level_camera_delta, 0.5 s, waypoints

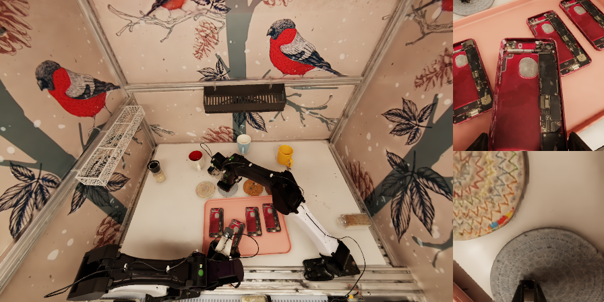R -40 837 501, -17 98 10, 55 0 84, 9. L -26 783 204, 29 70 65, 91 0 -41, 66. Camera 863, -3 74 67, 100 4 0

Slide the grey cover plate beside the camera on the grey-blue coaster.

R500501500499500499513 L500500500500500500460
